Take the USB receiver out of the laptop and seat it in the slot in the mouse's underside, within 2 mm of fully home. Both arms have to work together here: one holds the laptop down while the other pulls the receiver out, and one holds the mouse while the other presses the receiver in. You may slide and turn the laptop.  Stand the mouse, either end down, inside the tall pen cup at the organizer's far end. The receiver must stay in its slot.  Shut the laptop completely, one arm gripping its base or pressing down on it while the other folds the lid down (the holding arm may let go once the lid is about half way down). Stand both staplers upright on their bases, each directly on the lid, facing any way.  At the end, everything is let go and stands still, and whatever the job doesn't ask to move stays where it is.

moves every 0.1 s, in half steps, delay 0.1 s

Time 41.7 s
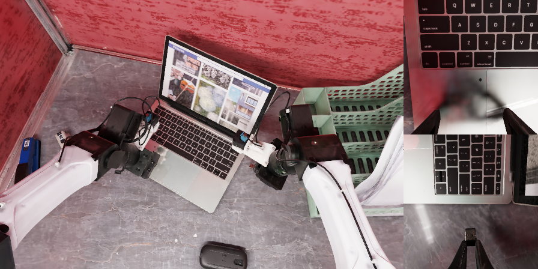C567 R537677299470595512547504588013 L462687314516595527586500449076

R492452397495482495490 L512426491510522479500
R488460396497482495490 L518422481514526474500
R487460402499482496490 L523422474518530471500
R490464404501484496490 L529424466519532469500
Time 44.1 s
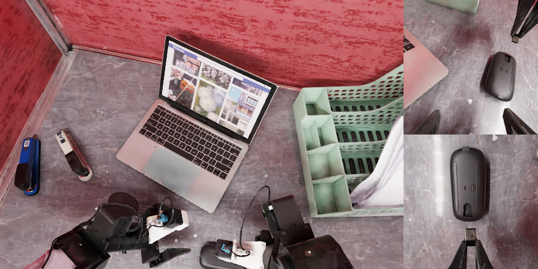C567 R531675250477597496518508598013 L494677262586552506516485402076

R501502496 L535456465515522470500
L528464469514522472500
L525464474514522472500
L523470468512524473500
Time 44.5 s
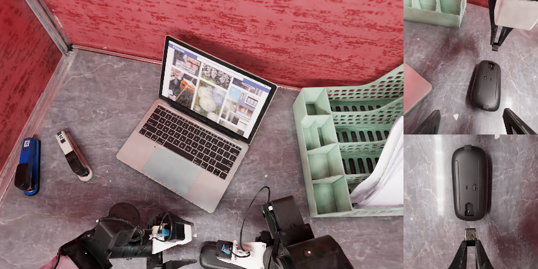C567 R531675249477597496518509598013 L497676259590544501508488401076

L521472468512522474500
L518466471513520476500
L517468475514522474500
L513472478514526474500
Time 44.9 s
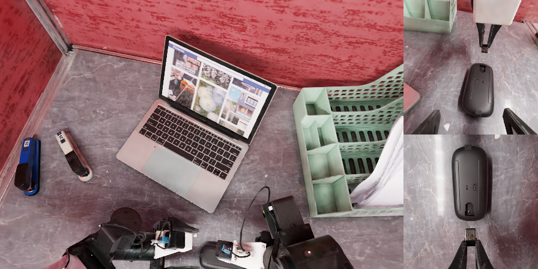C567 R531675249477597496518509598013 L499678255593537495498490401076

L511480479516528474500
L510476479516528474500
L509468486517522475500
L506462492514514480500
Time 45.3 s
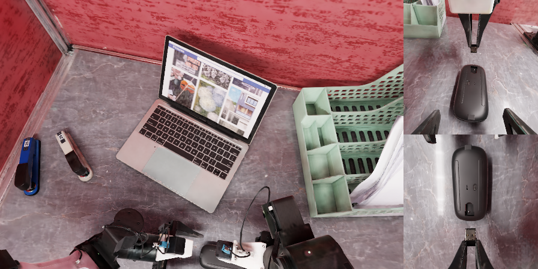C567 R531675249477597496518509598013 L500680253594531487489492401076

L505460497513510485500
L503464497511508487500
L501468498510506489500
L501468498508506490500
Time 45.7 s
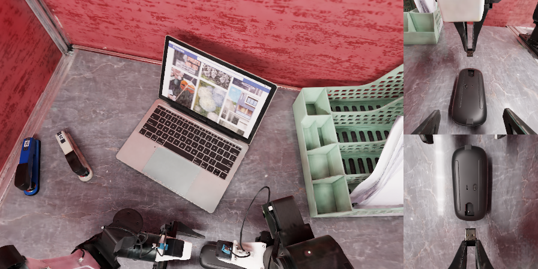C567 R531675249477597496518509598013 L501679252595528486487494401076

L502472500506504492500
L500476500506504492500
L502480500505502495500
L500490500
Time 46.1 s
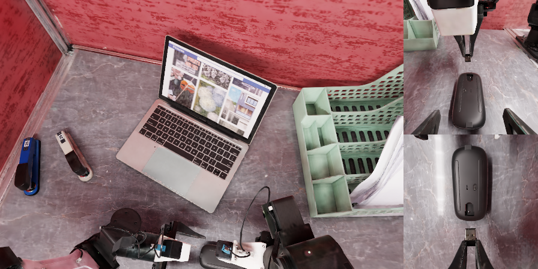C567 R531675249477597496518509598013 L501676252595525484484498401076

hold
hold
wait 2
R496504501 L495518503
R494508499 L489532505500502500500
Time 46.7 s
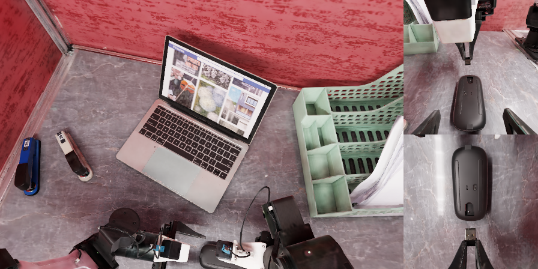C567 R531676249477597495517509598013 L501675253596524484484499401076

R491514498500502500490 L493550506
R490516500 L498562500497504503500
R490514502 L503556497497504503500
R491510506 L506534499
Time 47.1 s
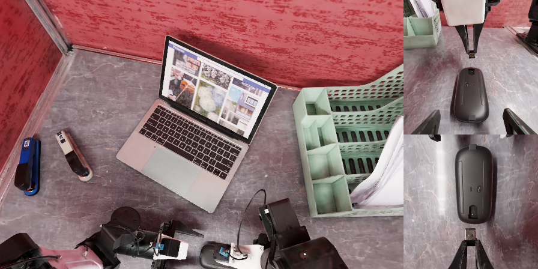C567 R530677248477597495517509598013 L500683253595526483483497401076

R493512506 L515520501
R493512506 L520516499
R493512506 L522520499
R493512506500504500490 L522524497
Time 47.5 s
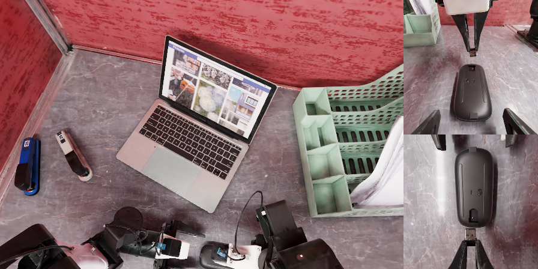C567 R529678248477597495518509598013 L501683253595524483482499402076

R495512505 L520526497
R495514505 L518526500
R497514505 L516524500497496505500
R497512505 L513522501495496505500
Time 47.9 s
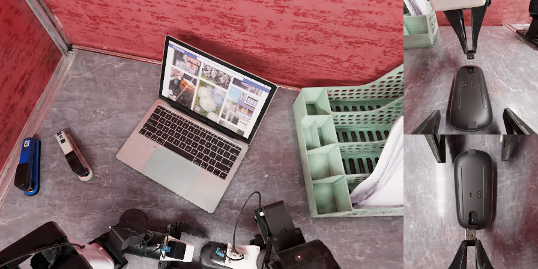C567 R528678248477597496519508598013 L504685252595524482481501402076

R497512505 L509520502495496505500
R499512502 L507520504495496505500
R499512502 L505520503495496505500
R499510502 L505520503495496505500
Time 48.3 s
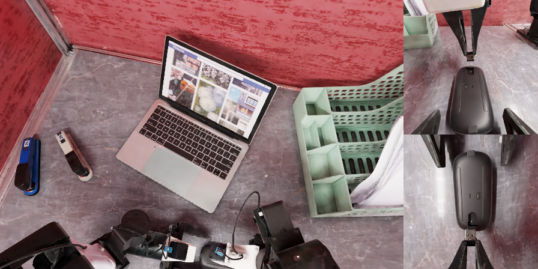C567 R528679248477597496519509598013 L504685253595524482481501402076

R499506502 L504522501495498505500
L504518501495498503500
L502510501
hold
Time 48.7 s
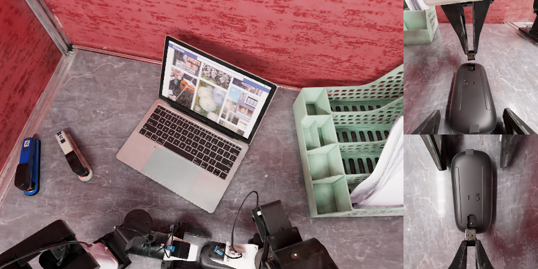C567 R528680249477597496519509598013 L505687253595525483482499402076

hold
hold
hold
hold
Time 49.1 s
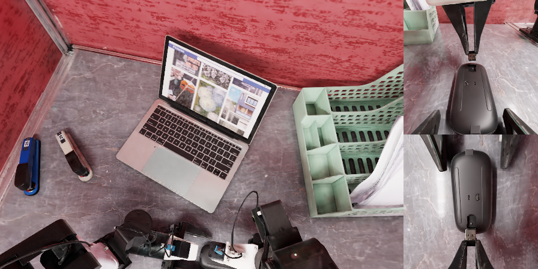C567 R528680249477597496519509598013 L505687253595525483482499402076

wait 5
R500502500 L500504498499500502466
R498506500 L500504498499500502466
R496508501 L500504498499500502482
R494512499 L500504498499500502492
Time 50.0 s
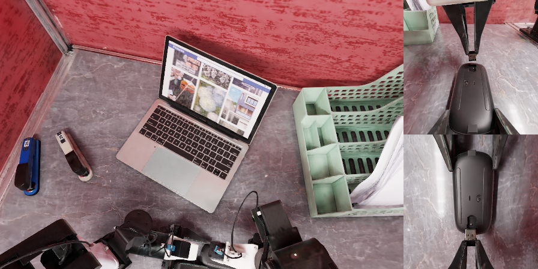C567 R528680249477597496519509598013 L505687253595525483483499402051

R494512499 L500504498499500502492
R496510501 L501504498499500502492
R497506503 L500504498
R499504502
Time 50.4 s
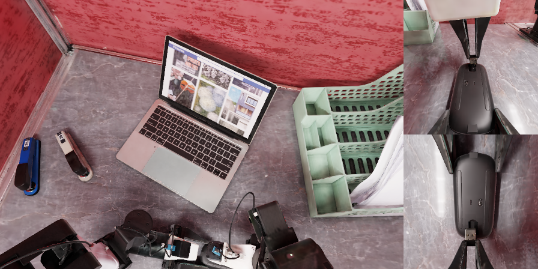C567 R527681249477597495519509598013 L505687253595525483482499402051

hold
hold
hold
hold
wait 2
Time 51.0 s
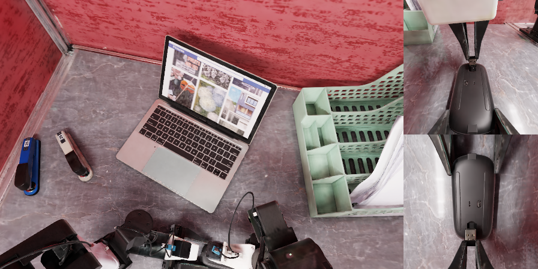C567 R527682249477597496519509598013 L505687253595525483482499402051

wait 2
R502502500501504498490
R503506497500506498490
R502510500500506500490
R500512502
R501510504
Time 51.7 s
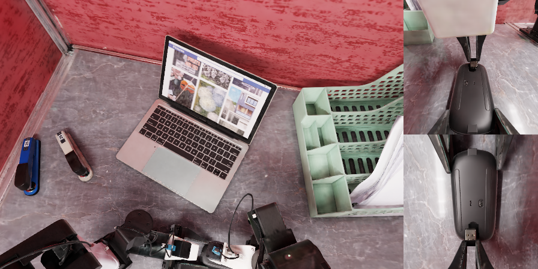C567 R527683248478597496522509597013 L505687253595525483482499402051

R501506504
R501504504
R500504502
R500504502
R500504502
R500504502
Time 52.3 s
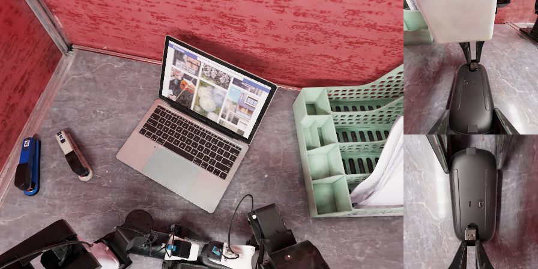C567 R527684248478597496522509597013 L505687253595525483482499402051

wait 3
R500502502
R502502508
R500502510
R497504513
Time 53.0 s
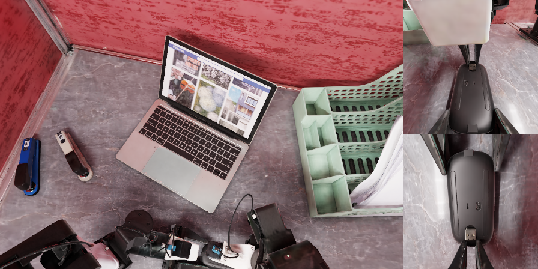C567 R527684249477597496522509597013 L505687253595525483483499402051

R497504513505498497490
R495504514511496495490
R493504512516496496490
R492504510519496495490
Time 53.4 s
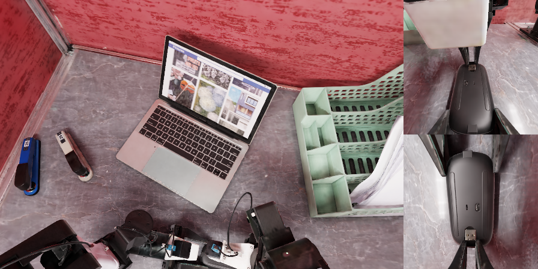C567 R527684249477597497522508597013 L505687253595525483483499402051

R491502506518496496490
R490502502514498497490
R490500502510498498490
R491500504508498498490
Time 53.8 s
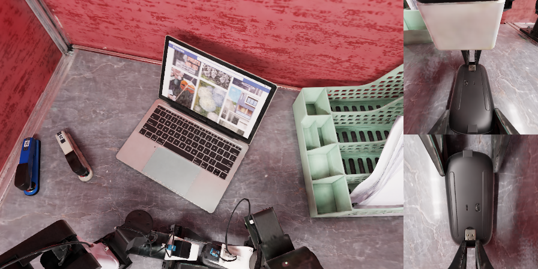C567 R527684249479598502522503598013 L505687253595525483483499402051

R491500504506498501490
R491500504
R490500502
R490500502
R491500504
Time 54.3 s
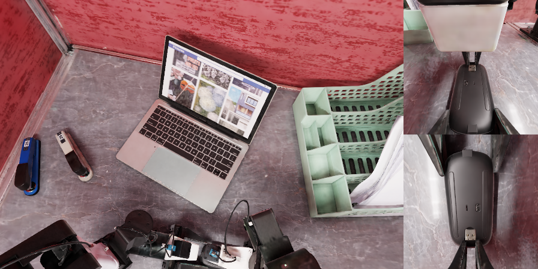C567 R527685249480598502522502598013 L505687253595525483483499402051

R491500504
R491500504
R491500504
R491500504
R491500504
R491500504
R490498502504496501514
R488496503504496501510
R488490503504496501508
R488484511506498501500
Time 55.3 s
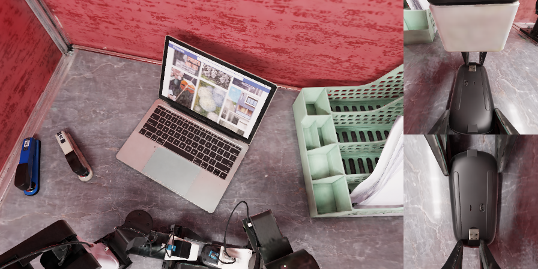C567 R526684248480598501522503598023 L505687253595525483483499402051

R488480511506498501500
R488474509506498501500
R488474509507498503500
R488476511507498503500
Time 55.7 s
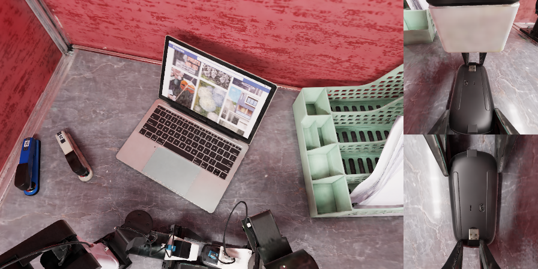C567 R526684248480598501522503598023 L505687253595525483483499402051

R489476513509498502500
R489476513509498502500
R489476513509498502500
R489476513509498502500
R491478512507498503500
R496480511507498503500
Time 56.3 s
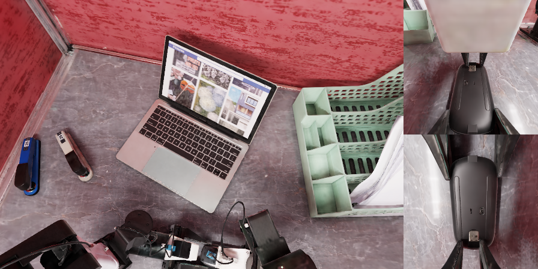C567 R525683249480598503521502598023 L505687253595525483483499402051

R499484506
R502490500
R502496500
hold
